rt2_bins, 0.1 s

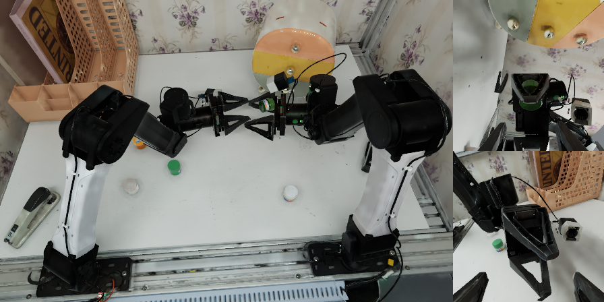R 358 -103 120, 19 98 -11, 95 -21 -23, 87. L 377 -86 115, 15 -99 1, 25 5 97, 51. Camera -122 -8 718, 53 -3 -85, -7 -100 -1

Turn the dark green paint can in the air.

0 128 128 128 128 128 128 1 128 128 128 128 128 128 110
